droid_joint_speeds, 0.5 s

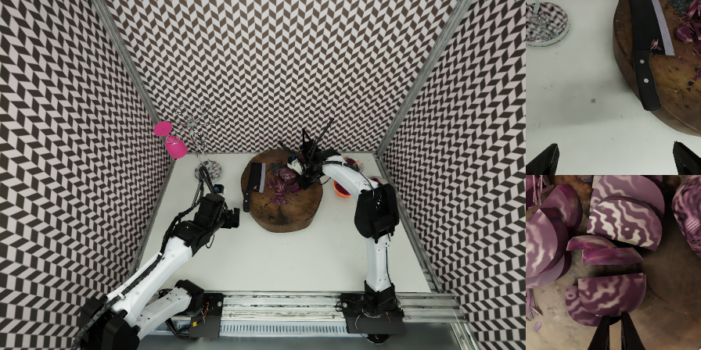R joints 22 121 107 -57 -7 -18, 442 -101 115, 22 22 -95, 66 -75 -2, 10. L joints -27 55 41 -29 -12 -15, 283 206 170, 71 -13 -69, -13 -99 5, 93. Camera -112 46 882, 62 2 -78, 1 -100 -2

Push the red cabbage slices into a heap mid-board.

[0.00, -0.02, 0.05, -0.08, 0.01, 0.01, 0.90, 0.00, 0.00, 0.00, 0.00, 0.00, 0.00, 0.00]
